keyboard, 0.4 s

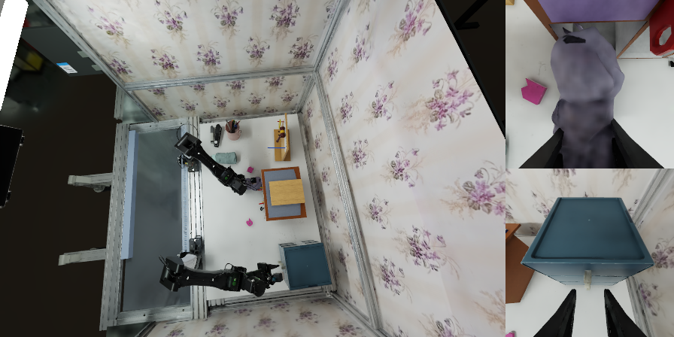R 114 1065 -211, 84 53 11, 13 0 -99, 35. L -53 1233 242, 45 89 7, 10 2 -99, 47. Camera 1279, 0 96 27, 100 0 0

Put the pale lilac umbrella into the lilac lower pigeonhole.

L> d12 f2 w1 x18
